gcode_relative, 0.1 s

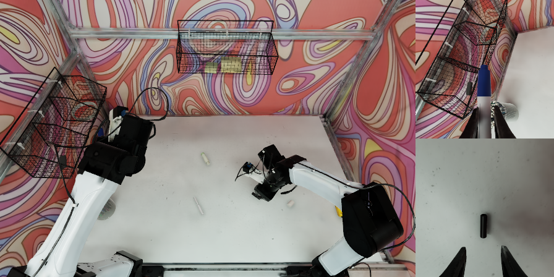R 281 -150 58, 13 18 -98, 77 -64 -1, 39. L 275 352 366, 58 69 -44, 34 -70 -63, 17. Camera -119 56 880, 63 0 -78, 0 -100 0

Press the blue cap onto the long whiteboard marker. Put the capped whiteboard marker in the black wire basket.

T1 G91 G1 X-0.2 Y-0.4 Z-0.5 A0.0 B0.3 C0.0 S40.0
T2 G91 G1 X0.3 Y0.5 Z-0.5 A-0.4 B0.2 C0.0 S0.0
